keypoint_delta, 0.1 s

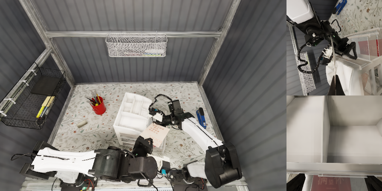R 37 723 376, -83 54 12, 18 5 98, 96. L 26 564 212, 47 48 74, -27 88 -39, 0. Camera 886, -1 77 63, 100 1 0

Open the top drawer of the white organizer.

R494496508501505502507499510 L500500500501496502499504498
